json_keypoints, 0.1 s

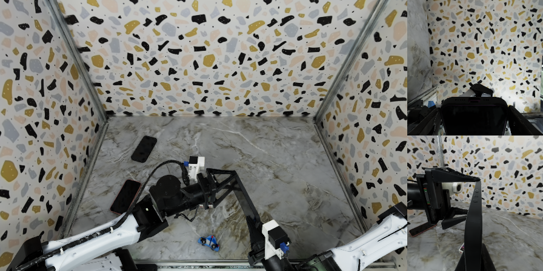R 78 -73 299, 92 39 2, 39 -92 3, 11. L 179 -22 320, 37 -93 1, -1 1 100, 74. Camera -138 62 889, 65 -1 -76, 0 -100 1
{"right": {"points": [-32.6, -120.1, 297.0, 71.9, -59.2, 298.6, 83.9, -87.7, 299.6]}, "left": {"points": [134.7, 89.9, 319.0, 178.6, -21.2, 367.3, 179.9, -21.8, 273.4]}}

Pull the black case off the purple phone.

{"right": {"points": [-44.0, -114.9, 290.3, 57.9, -50.9, 289.7, 67.1, -68.6, 291.1]}, "left": {"points": [138.7, 81.1, 309.9, 182.5, -31.3, 333.6, 182.3, -29.9, 279.8]}}
